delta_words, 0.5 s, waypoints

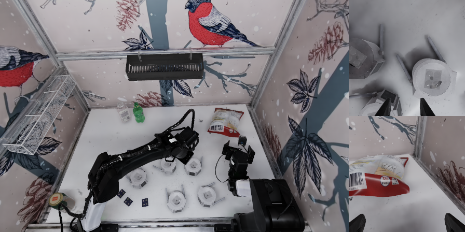R 302 770 457, 35 24 91, 94 -5 -35, 95. L 29 774 411, 24 91 33, 74 5 -67, 35. Camera 895, -2 76 65, 100 3 0

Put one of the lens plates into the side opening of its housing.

L right 22 down 12 near 16 tipnear 6 cw 5 tipleft 4 close 1
